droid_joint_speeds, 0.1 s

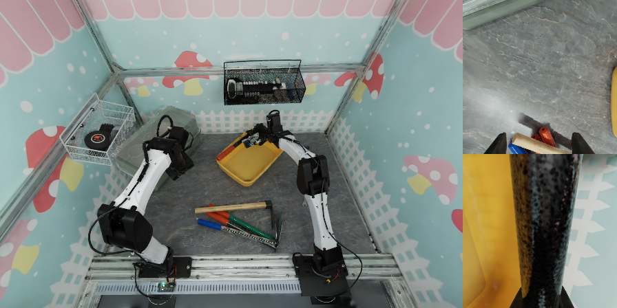R joints 15 142 123 -17 -29 -105, 615 -58 130, 56 64 -53, 40 35 85, 22. L joints -13 90 89 -73 -7 -52, 325 250 202, 26 5 -96, 64 -76 13, 53. Camera -122 42 882, 62 0 -78, -1 -100 0

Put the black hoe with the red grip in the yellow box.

[0.00, 0.27, 0.24, -0.08, 0.03, -0.01, 1.00, 0.00, 0.00, 0.00, 0.00, 0.00, 0.00, 0.44]
